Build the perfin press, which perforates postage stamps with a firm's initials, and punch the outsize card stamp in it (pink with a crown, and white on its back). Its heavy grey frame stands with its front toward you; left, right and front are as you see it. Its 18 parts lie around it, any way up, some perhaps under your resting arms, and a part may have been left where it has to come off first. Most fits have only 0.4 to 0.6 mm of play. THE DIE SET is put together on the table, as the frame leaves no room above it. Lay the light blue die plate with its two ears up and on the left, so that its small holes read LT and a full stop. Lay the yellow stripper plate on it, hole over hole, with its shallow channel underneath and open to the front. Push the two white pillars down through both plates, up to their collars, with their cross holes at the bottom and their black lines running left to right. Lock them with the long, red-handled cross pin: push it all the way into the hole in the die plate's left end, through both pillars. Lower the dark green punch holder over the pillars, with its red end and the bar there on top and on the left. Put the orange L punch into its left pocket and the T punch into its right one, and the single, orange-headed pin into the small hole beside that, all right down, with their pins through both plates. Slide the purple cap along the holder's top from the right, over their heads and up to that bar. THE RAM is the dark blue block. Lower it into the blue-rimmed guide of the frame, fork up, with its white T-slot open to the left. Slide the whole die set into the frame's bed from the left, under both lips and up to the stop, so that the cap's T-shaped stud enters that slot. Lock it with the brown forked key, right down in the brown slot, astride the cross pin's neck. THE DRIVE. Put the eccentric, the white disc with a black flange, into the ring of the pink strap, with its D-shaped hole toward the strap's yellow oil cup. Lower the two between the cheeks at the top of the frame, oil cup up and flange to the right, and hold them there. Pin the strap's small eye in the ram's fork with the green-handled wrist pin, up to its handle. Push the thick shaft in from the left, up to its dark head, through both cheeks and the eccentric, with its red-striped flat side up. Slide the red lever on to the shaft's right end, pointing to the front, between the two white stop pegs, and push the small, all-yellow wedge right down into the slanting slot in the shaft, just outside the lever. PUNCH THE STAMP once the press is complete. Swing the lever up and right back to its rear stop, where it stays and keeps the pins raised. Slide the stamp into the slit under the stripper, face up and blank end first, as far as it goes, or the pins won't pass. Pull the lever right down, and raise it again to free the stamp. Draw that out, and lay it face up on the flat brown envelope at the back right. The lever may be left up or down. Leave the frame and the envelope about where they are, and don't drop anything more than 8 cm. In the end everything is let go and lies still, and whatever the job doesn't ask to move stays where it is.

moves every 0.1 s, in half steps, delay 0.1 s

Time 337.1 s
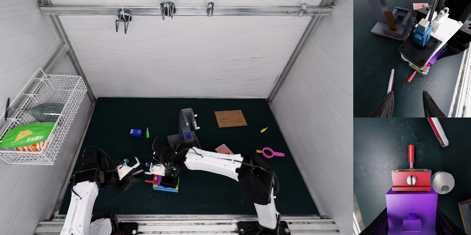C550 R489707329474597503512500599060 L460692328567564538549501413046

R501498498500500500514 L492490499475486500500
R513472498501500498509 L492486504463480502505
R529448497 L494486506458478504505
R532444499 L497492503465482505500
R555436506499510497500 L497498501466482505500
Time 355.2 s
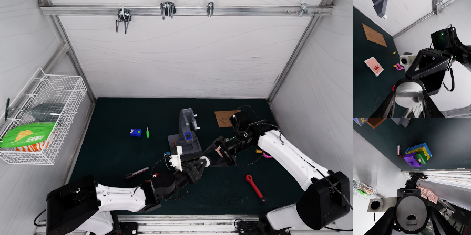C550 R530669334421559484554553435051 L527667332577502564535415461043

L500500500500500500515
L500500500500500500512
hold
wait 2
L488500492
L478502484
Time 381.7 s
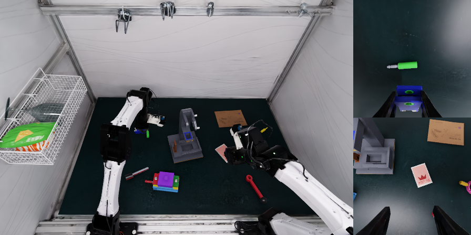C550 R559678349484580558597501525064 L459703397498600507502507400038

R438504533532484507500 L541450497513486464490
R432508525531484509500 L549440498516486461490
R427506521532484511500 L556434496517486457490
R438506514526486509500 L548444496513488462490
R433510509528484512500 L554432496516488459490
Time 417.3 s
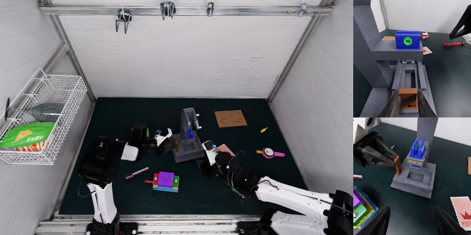C550 R530688347455553572585501552065 L502697370594525522523502403028

L502502501500500500495
L499502502500500500495
L499502502500500500495
L499502502500500500495
L502502501500500500509
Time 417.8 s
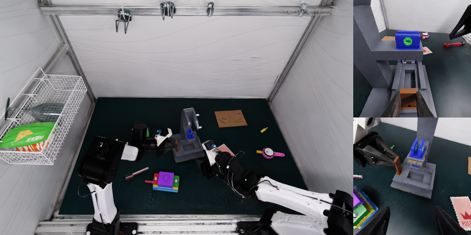C550 R530688347455553572585501552065 L502697370594525522523502403025

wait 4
L499494502
L499486504
L497478503
L497470503
L499470502
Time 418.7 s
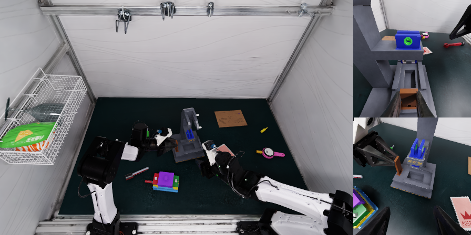C550 R530688347455553572585501552065 L502697371594525522523502403026

L500470500
L500476500
L500480500
L500480500
L500480500
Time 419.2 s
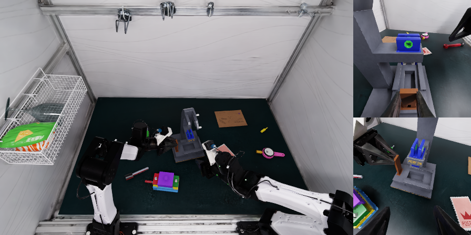C550 R530688347455553572585501552065 L502696371594525522523501403026

L500482500
L500488500
L500496500
hold
hold
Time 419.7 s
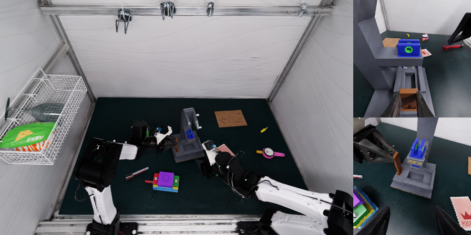C550 R530688347455553572585501552065 L502694371594525522523502403026

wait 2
L499490502
L497480501
L497482501
L498486499
L499496497
hold
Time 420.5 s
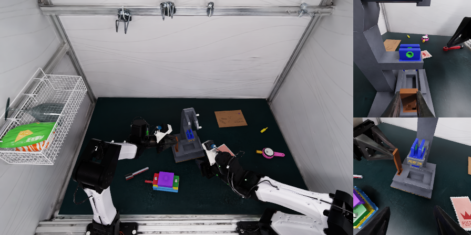C550 R530688347455553572585501552065 L502691371594525523523503403026

hold
hold
L499498497500500500490
L499494497
L498494499
hold
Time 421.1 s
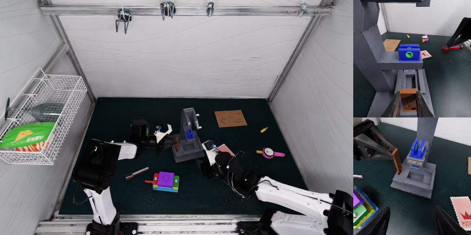C550 R530688347455553572585501552065 L502691371594525522522503403025

hold
hold
hold
hold
L484502497495494507490
L471502492489488513490
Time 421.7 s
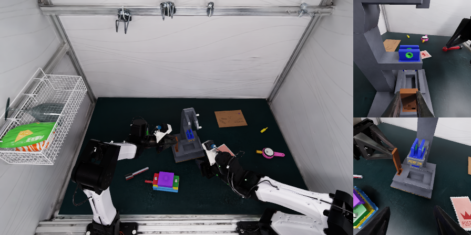C550 R530688347455553572585501552065 L501691371594525522523502403025

L457502489485482520490
L452512485483480524490
L447532494476474532490
L444550502470472538490
L442560507466470543490
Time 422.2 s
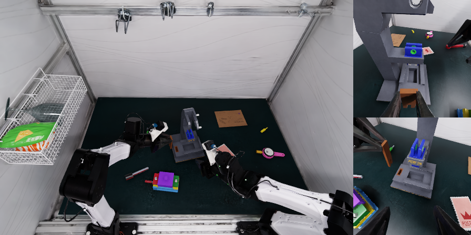C550 R530688347455553572585501552065 L494687370589536530532500405025

L441556511467472546490
L440556507468474548490
L440558502468476550490
L437558497465478551490
L436562495465480551490
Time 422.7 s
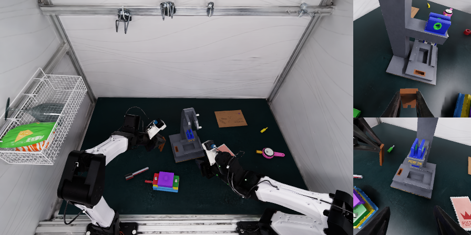C550 R530688347455553572585501552065 L484693373570563534548495412025

L434566490463484553490
L430574482458486553490
L428572477457488555490
L426564474459490556490
L428558470459492556490
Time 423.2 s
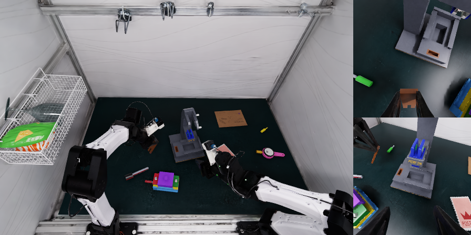C550 R530688347455553572585501552065 L475699374549583528555495417025

L428554469459496556490
L426550468459498556490
L426546468459500558490
L426540468459504558490
L424538469459506558490
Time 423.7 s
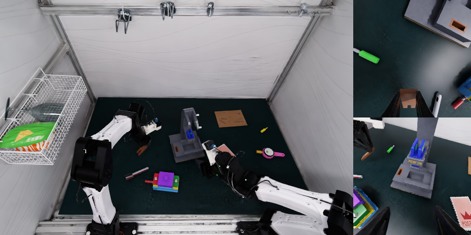C550 R530688347455553572585501552065 L464703374523597513559497419025

L424536474459508558490
L423536477459510558490
L432540495465510551490
L443544506470508544490
L453542507475508536490
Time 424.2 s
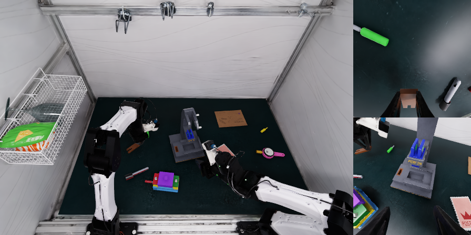C550 R530688347455553572585501552065 L454707377496600499556501417025

L465536498477506528490
L472536490479506522490
L477536488483504517490
L481540487484504516490
L483542488485502514490
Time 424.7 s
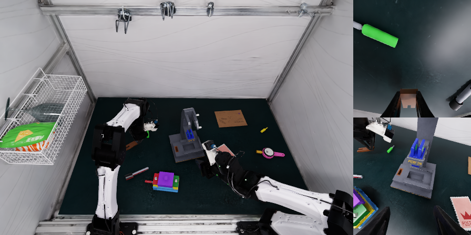C550 R530688347455553572585501552065 L450711381485599494554503416025

L484540490487502514490
L486538493487502512490
L485538495490502511490
L487536495490502511490
L486532491490502511490
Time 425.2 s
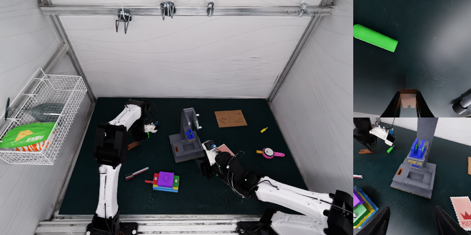C550 R530688347455553572585501552065 L450714382484598492553502415025

L487528489490502511490
L487524489490502509490
L488524487490500509490
L488524487490500509490
L490520486490500509490
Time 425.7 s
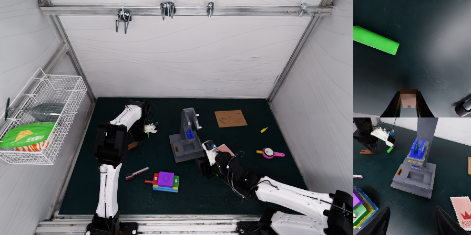C550 R530688347455553572585501552065 L449716382482598491552502415025

L493512489492500506490
L497504490494500504490
L498498493
L501496496
hold
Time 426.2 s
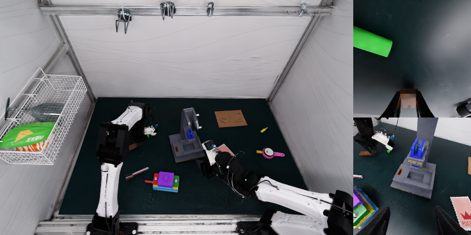C550 R530688347455553572585501552065 L448718381479597488552501415025

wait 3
L500506500
L500512500
L500516500
L502516501
L501516498
L501514498
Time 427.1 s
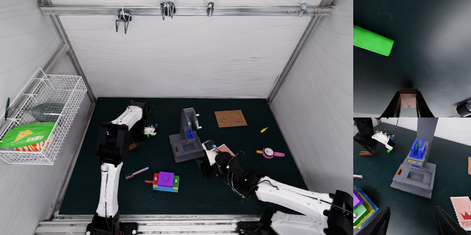C550 R530688347455553572585501552065 L448718381479597488552501415025

L501514498
L501514496
L501512496
L499512496
L499508497
L500504500
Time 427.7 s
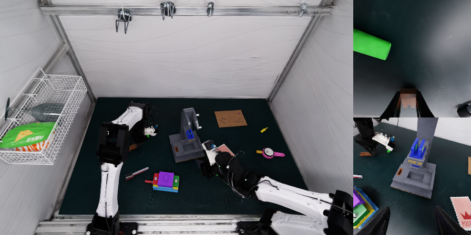C550 R530688347455553572585501552065 L448719381479597488552501415025

hold
hold
hold
L501500498501500498518
L501500498500500500518
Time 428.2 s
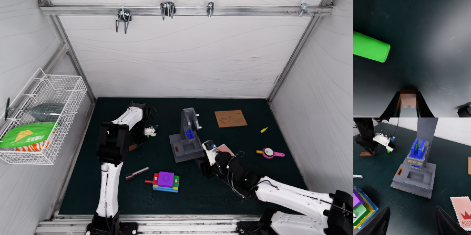C550 R530688347455553572585501552065 L448720381479597488552501415029

L500498500500500500513
L501496503
L499496502
L501496503
L508462501498500499500
L517428500496500501500
L519424494494506492506
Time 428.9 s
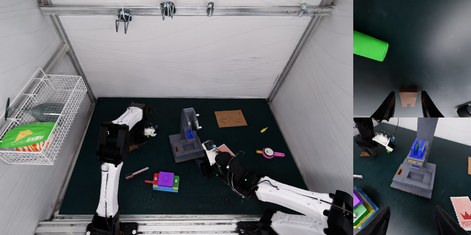C550 R530688347455553572585501552065 L448716382479597488553501415042

L519444481490510482506
L515466463483516475500
L518462468485518469500
L511448463489520460507
L504434457491522452507
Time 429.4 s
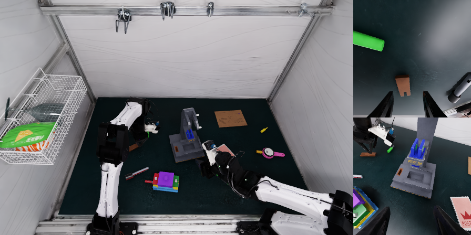C550 R530688347455553572585501552065 L451711378489598481547488412050

L501424449496522446510
L503426442499524442506
L509436438501524441509
L515444438502526439506
L522450442508524439510
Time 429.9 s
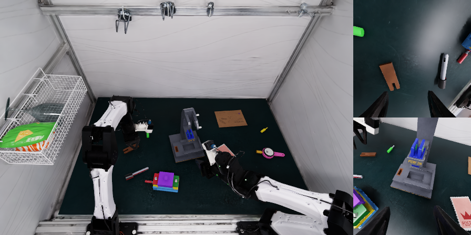C550 R530688347455553572585501552065 L448701369517596479533474409065

L525452447513524439507
L529456449519522439509
L532458458526520439506
L535464461530520438510
L537468466534518440507
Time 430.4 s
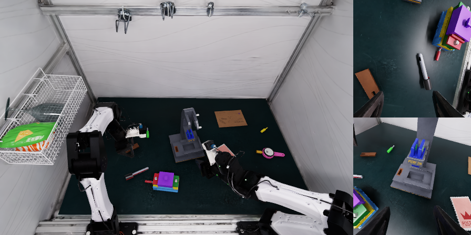C550 R530688347455553572585501552065 L450697357545587480515470406080

L541476468538516441509
L545482469541516442506
L549492468545514444508
L550500471548514442506
L552510465543512449500
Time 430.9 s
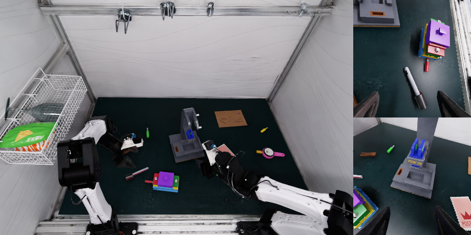C550 R530688347455553572585501552065 L456699347569571487500482402093

L552518465539510456500
L550520467532508463500
L543516473528508469500
L537510479526506475500
L534506482522506480500
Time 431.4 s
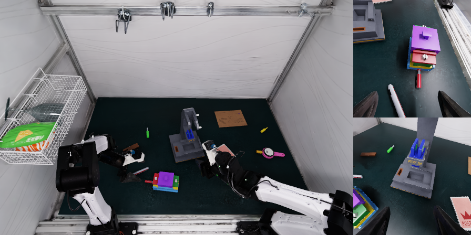C550 R530688347455553572585501552065 L463707337580559490494492401093

L524496491519504483500
L521492495516504484500
L519492494513504486500
L522496486509504486500
L520496486508502488500
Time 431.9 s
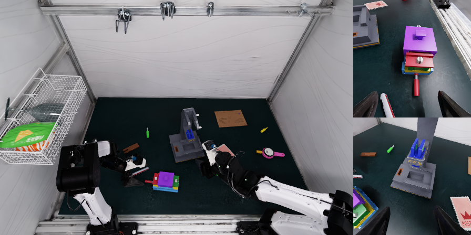C550 R530688347455553572585501552065 L465710335583556491491497400093

L520496486507502487500
L519496488507502487500
L518496490507502487500
L516494491507502487500
L513492494506500489500
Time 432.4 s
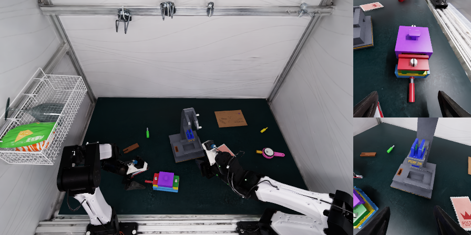C550 R530688347455553572585501552065 L467712332584554490489498401093

L511490498506500489500
L511488498505500491500
L511488498503500491500
L510488495503500491500
L508488496503500492500
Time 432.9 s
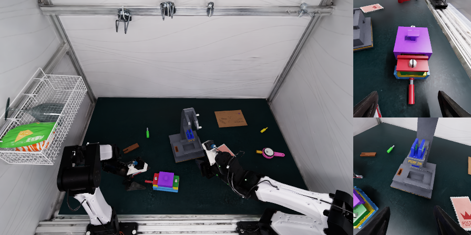C550 R530688347455553572585501552065 L468712332585552490489499401093

L505490498502500494500
L504492501
L502494501
hold
hold
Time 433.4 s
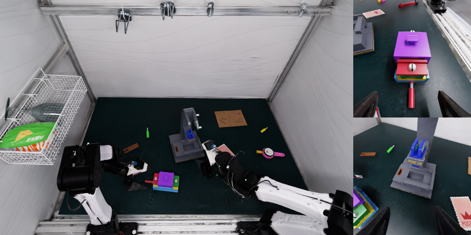C550 R530688347455553572585501552065 L469711332586550491489501401093

hold
hold
hold
hold
hold
